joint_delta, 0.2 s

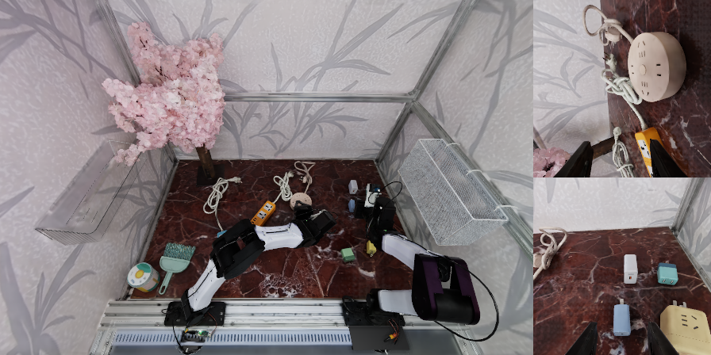R joints -5 78 29 23 0 0, 388 -339 129, 90 -8 -43, -9 -100 0, 44. L joints -62 124 87 -13 -57 46, 363 -74 108, 90 9 -42, -42 -2 -91, 50. Camera -122 64 890, 64 0 -77, 0 -100 0

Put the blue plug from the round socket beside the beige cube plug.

done
